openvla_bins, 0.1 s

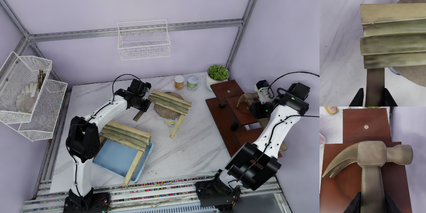R 426 6 772, -4 -4 100, 98 -19 3, 28. L -82 -7 973, 27 14 95, 87 37 -31, 25. Camera 913, -3 -57 -82

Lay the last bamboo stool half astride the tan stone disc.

128 128 128 129 128 128 0 128 128 128 128 128 128 0
